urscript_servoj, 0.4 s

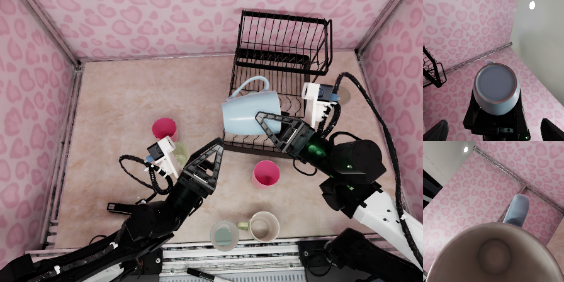R joints 32 61 41 39 -26 66, 264 -50 407, 48 83 29, 59 -7 -80, 82. L joints -59 63 24 67 -17 -64, 216 35 368, 69 -58 44, -50 5 86, 90. Camera 27 52 860, 38 -1 -93, -4 -100 -1
servoj([0.5616, 1.0697, 0.7228, 0.6887, -0.4502, 1.1441]) # right
rq_move(25) # right
servoj([-1.0346, 1.1029, 0.4251, 1.1690, -0.2904, -1.1160]) # left
rq_move(1) # left

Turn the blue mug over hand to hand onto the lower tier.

rq_move(140) # right
servoj([-0.9671, 1.2519, 0.5836, 1.1861, -0.2196, -1.1669]) # left
rq_move(0) # left
